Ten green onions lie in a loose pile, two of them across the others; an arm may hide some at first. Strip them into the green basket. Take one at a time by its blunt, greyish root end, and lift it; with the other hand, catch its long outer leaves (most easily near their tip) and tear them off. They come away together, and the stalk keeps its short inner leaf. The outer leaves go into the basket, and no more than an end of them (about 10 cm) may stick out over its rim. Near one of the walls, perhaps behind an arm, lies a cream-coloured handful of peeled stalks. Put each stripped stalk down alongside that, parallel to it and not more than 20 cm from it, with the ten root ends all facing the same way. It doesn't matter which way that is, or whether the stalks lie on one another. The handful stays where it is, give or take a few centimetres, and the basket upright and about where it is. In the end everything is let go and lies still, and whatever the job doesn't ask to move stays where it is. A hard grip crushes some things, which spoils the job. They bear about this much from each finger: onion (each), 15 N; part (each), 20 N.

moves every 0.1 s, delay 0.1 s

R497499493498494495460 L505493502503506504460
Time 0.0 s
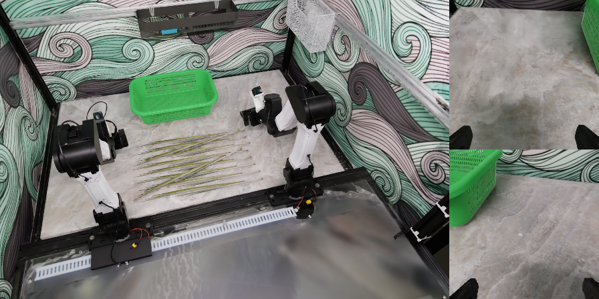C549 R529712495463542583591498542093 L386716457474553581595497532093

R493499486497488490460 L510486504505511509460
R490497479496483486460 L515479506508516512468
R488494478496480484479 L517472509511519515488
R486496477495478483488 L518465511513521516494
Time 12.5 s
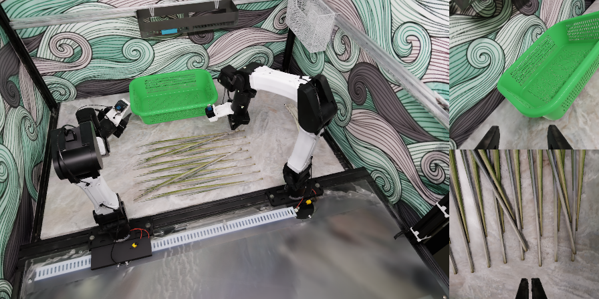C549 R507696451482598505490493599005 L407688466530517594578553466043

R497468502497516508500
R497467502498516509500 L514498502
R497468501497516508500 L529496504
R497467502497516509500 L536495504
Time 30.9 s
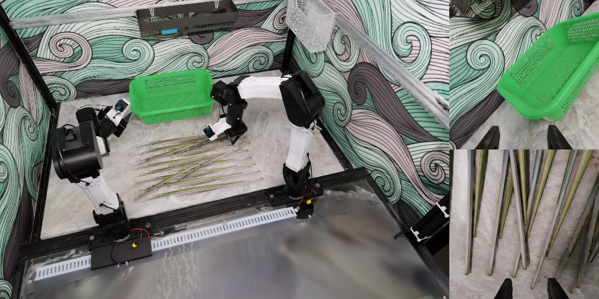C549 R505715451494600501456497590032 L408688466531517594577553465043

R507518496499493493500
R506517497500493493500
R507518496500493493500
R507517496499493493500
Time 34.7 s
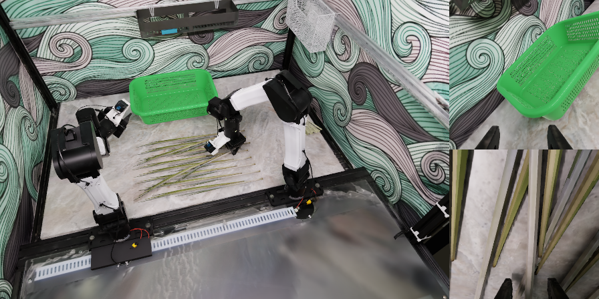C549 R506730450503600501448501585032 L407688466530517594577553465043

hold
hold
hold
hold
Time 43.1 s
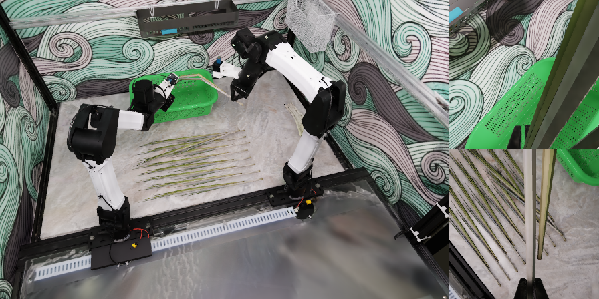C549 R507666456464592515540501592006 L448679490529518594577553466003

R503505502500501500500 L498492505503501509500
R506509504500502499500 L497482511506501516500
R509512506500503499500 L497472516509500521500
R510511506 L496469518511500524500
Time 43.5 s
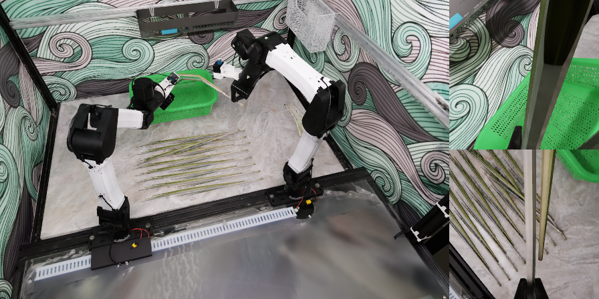C549 R508669457465593514542502591006 L447674493529516594571563468002

R511510506502502500500 L495473518510499525500
R511509505502502500500 L494477518509498526500
R512508504502502500500 L492477519509498527500
R513508503502502500500 L490475519509497527500
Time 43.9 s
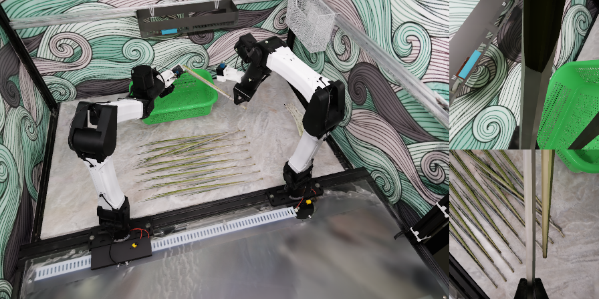C549 R511673460466593515545502589006 L448664498529512595552581474002

R514510502501502499500 L488473519510496526500
R513509502 L489473519510496526500
R511508503502502500500 L492475519509497527500
R510508504 L493477519509497527500
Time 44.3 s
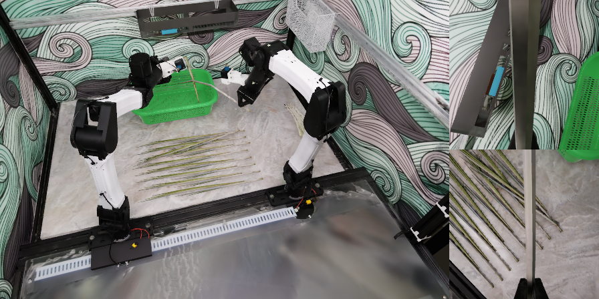C549 R515678461468594515548503588006 L447653504525506597530594486002

R510508504502502500500 L493477519509497527500
R510507505 L492477518509497527500
R522506504 L497488517503494521500
R534506503 L501499515498491515500
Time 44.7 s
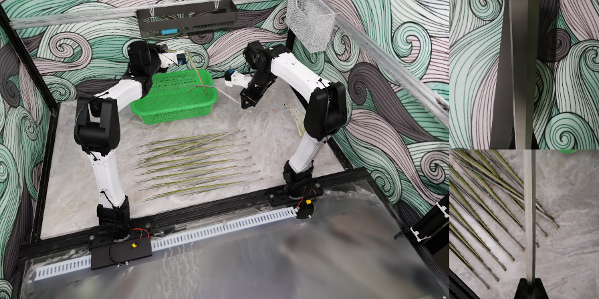C549 R518682463469594515551503586006 L446645509524502597509600496002

R542504501503499501500 L505508514493488510500
R529500497503496501500 L505513510493489506500
R526504498501499500500 L506515511491487505500
R528509500498502499500 L503517513491484506500
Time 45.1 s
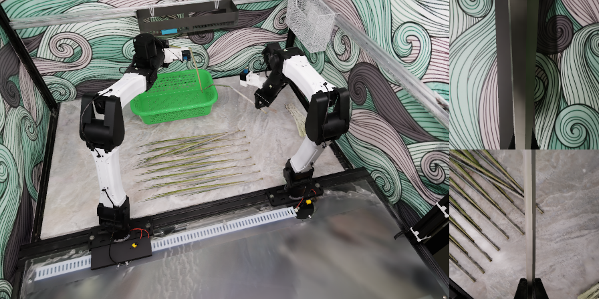C549 R531683466470593519554500584006 L447645513515508599498600492002

R528511500497504498500 L501513513492485505500
R530513503496510497500 L499524513490484506500
R529516505494514496500 L496534514489484507500
R531519507493517495500 L491544515489485507500
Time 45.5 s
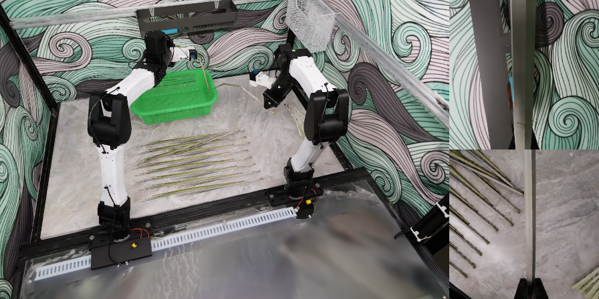C549 R540686468473594519561502579006 L449649517504514599494599486002

R531520510493519494500 L489550513489488507500
R527517509494517495500 L487548510490490506500
R527516508495517495500 L483542508492491505500
R528516508494518494500 L479538507493492505500
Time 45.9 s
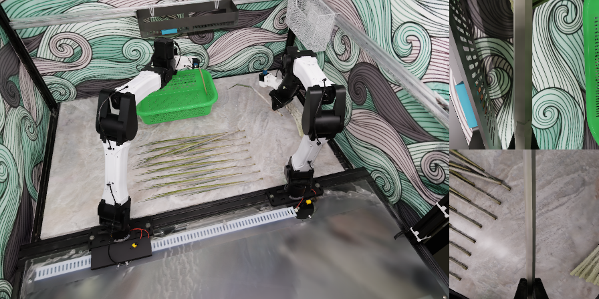C549 R549691471479596518574504567006 L447663522493526596489596474002

R527516508494517494500 L477536506493493505500
R527518508494518494500 L469539505492492506500
R528517509495518494500 L465543503491492506500
R527515508495518494500 L465543502490493506500
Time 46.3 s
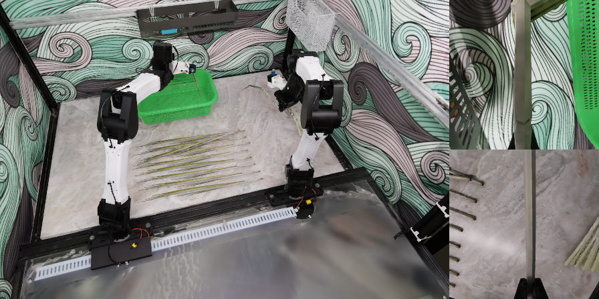C549 R558697475487598515586503551006 L439673524486531594486593467002

R526521505495516494500 L466544501490493506500
R525526502494514495500 L466544501490493506500
R524529500494513495500 L469544500490494506500
R519536494494509495500 L472547499490494506500
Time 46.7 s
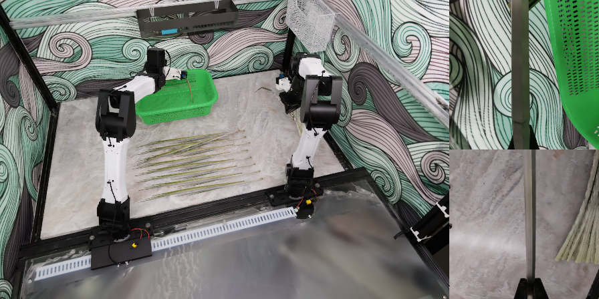C549 R566704477493599511593503538006 L429682525479537590484590459002

R514540490494505495500 L475550499489494506500
R510541487494502495500 L477549498490494506500
R509531492496501496500 L482540498492495505500
R508527494497501496500 L484535497493495504500
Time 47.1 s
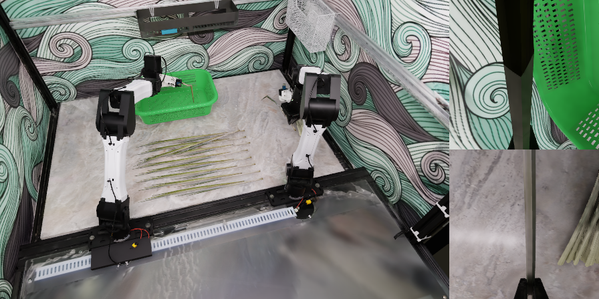C549 R569716473495600505594503534006 L422694526474543586481585451002

R508523494498501496500 L486530498494495504500
R506523492497501497500 L488529498495496504500
R506520491496500497500 L488527498495496504500
R506517493497500497500 L490524498496496503500
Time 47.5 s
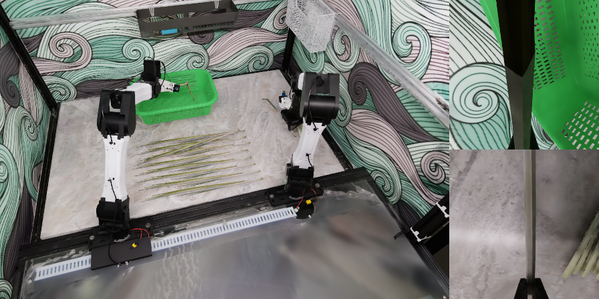C549 R570723472497600503594502534006 L419700526471546584480583447002

R505514493497500497500 L490520498496496503500
R505513492497500497500 L492518498497496502500
R504512492497500498500 L492517499497496502500
R504512491496500498500 L492516499497497502500
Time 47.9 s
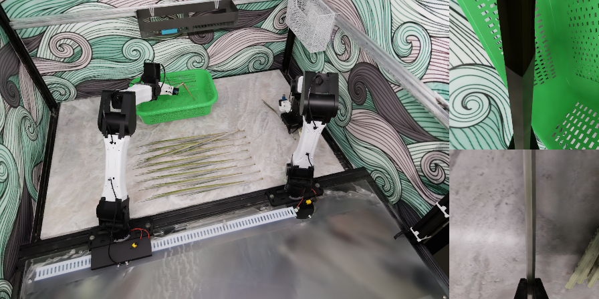C549 R570726472498600504594501533006 L418703526469548582479581445002

R504512491496500498500 L492516499497497502500
R504510491496500498500 L492512499498497502500
R504507491497499498500 L494509499499497502500
R503504492497499498500 L495507499499497501500
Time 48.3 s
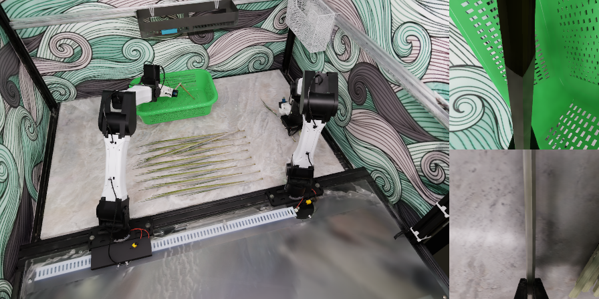C549 R570728472498600503594501533006 L417705526468549581479580444002

R503503492497499498500 L496507499499497501500
R503503492497499498500 L496507499
R503503492497499498500 L497507499
R502502492497499498500 L497506500
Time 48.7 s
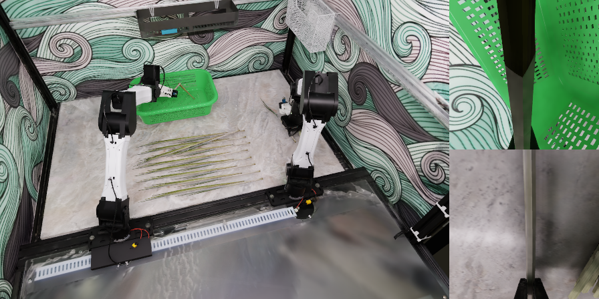C549 R571729471499600503594500533006 L416706525467549581479580443002

R501501494 L498503500
R500500496
R500500496 L500498501
R499500497 L501497501
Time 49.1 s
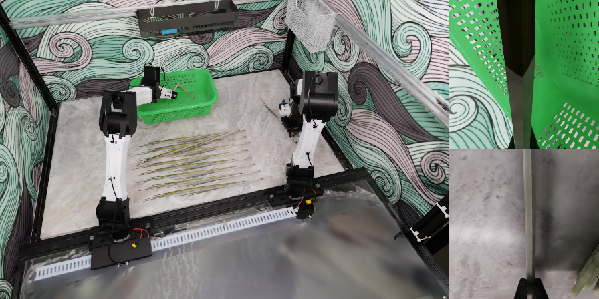C549 R571729470500600501594500534006 L416708525465549580479579442002

L501498500
hold
hold
hold
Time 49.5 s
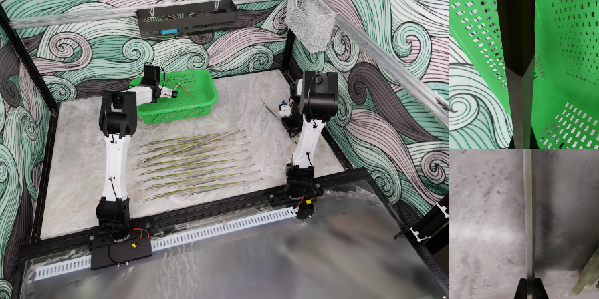C549 R571729469500600500594500534006 L416707526465549580480579443002

hold
R500500501500501500513 L501500500500501500528
R500500501500501500513 L501500500500501500528
R500500501500501500507 L501500500500501500516
hold
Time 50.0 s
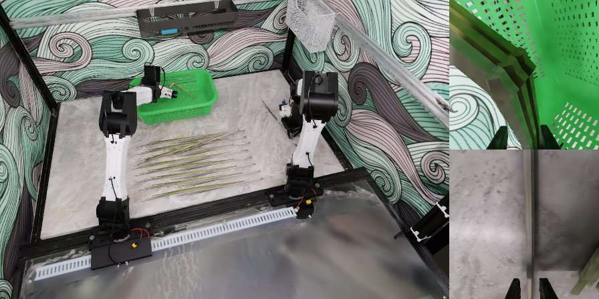C549 R571729469500600500594500534018 L416707526465549580480579443029

hold
hold
R500486501500492500500 L504489491502501493500
R500473501500484500500 L507478483504502486500
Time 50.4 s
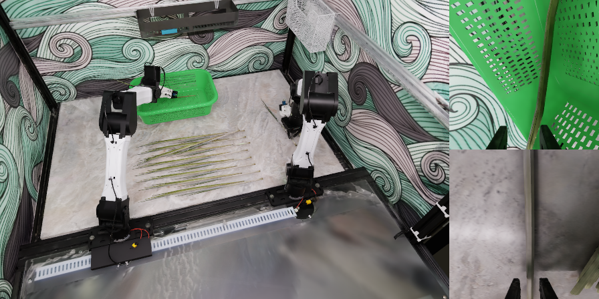C549 R571729469500600500594500534018 L416708525465549580480579442029

R494463503501477500500 L510465476506502479500
R488457505502473500500 L510444476511502475500
R476465502502470500514 L509433478513502473500
R466475500500469500514 L508437477513502472500
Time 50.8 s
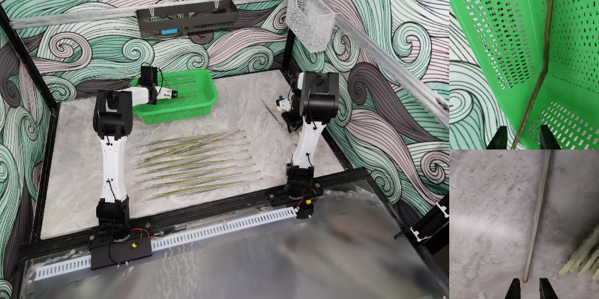C549 R569721471500600500586500551021 L418703518476553581493582444029

R460486499499470500508 L504450473510503472513
R459490502500471500500 L502462469508503472513
R460492505501472500500 L496472464508503471507
R460495506501472500500 L494475462510504471500
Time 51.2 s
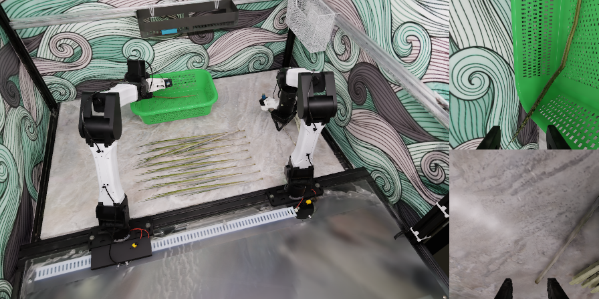C549 R556717471501600499567500575032 L418690509490551585515586450041

R460497506500472500500 L492477461511504471500
R460498506500472500500 L492476463513504472500
R460498507501472500500 L493476464514505472500
R460497507501472500500 L494477464515505472500
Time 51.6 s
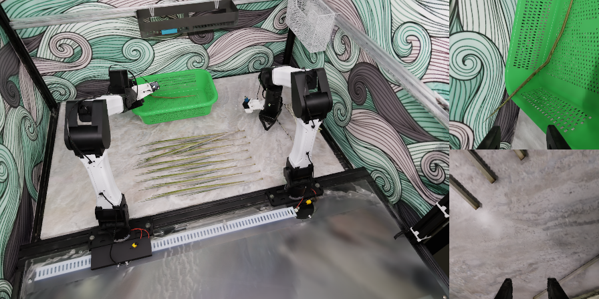C549 R541717472501600499540501592032 L411690494504548588540579454041

R460497507501472500500 L493477464515506472500
R460497507500472500500 L494476464515506473500
R460498506500472500500 L494476464515506473500
R460498505500472499500 L495476463515506473500
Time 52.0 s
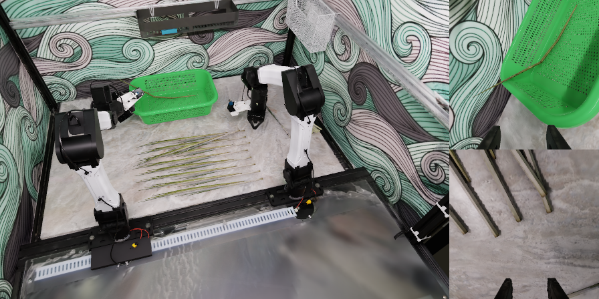C549 R527717474501600500513500599032 L406691481516539591561569460041

R459498504500471499500 L495477462515507474500
R461498503500472499500 L495477463515507475500
R473498502500480500500 L500477474513507482500
R477500501499481499500 L505476487511506490500
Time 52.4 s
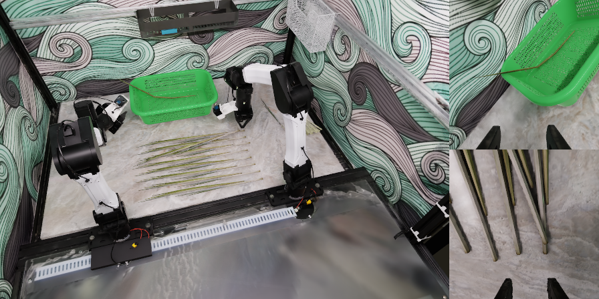C549 R514717475502600500486500599032 L400691469524526593577553465041

R479501501499482499500 L508477496509506496500
R476501502499482499500 L507481497507504499500
R481501501499485500500 L506486497505503500500
R488504500500487500500 L505488497504502500500
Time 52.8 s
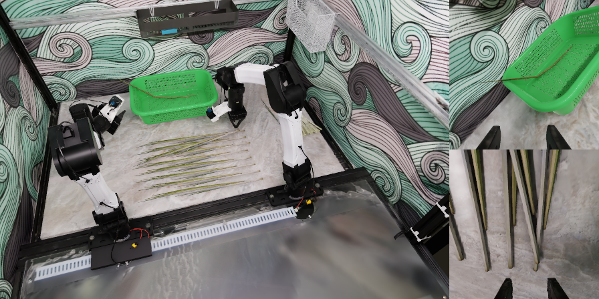C549 R509718476502600500473501596032 L401687469528521594578552465041

R493507500500489500500 L504489497504502500500
R493509500500489500500 L503491497503501500500
R492511500499489500500 L502496498
R493512500499490500500
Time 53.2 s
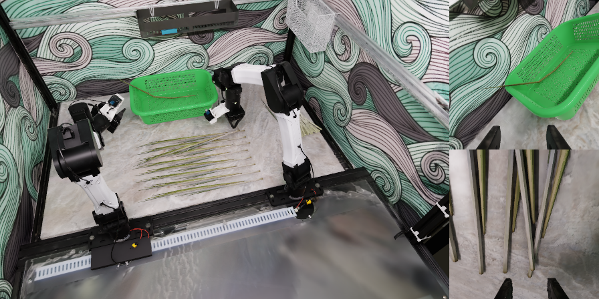C549 R507719476502600500464501593032 L402684468530517594577553466041

R493512500500490500500
R492511500500490500500
R493509500500492500500
R496508499500494500500
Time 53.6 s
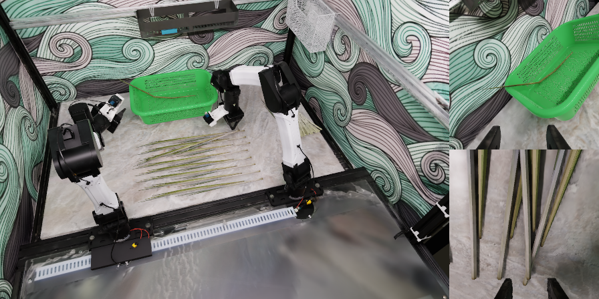C549 R505722476503600500458501591032 L402684468530517594578553466041

R497505499500496500500
R498504499500497500500
R498503499500497500500
R498503499
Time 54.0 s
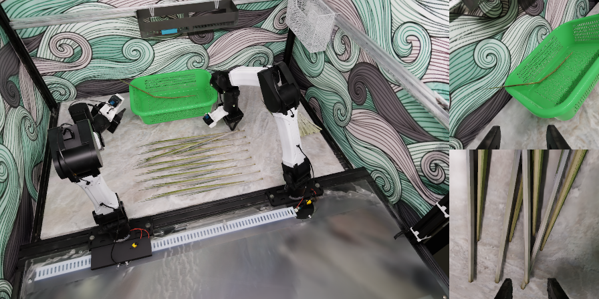C549 R505722476502600500456501590032 L402684468530517594578553466041

R498503498
R499503498
R500502499
hold
